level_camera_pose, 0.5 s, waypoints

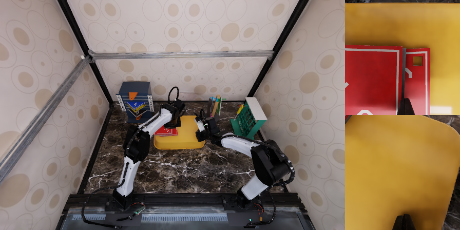R 163 795 510, -30 74 61, 89 0 45, 0. L -6 779 550, -1 96 30, 100 -1 5, 0. Camera 879, -1 77 64, 100 1 0
R541699377470574561589500545000 L498695387499596530600499505000

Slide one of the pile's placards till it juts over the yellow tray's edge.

R541701376471576558589500545000 L496695387499596529600500505000
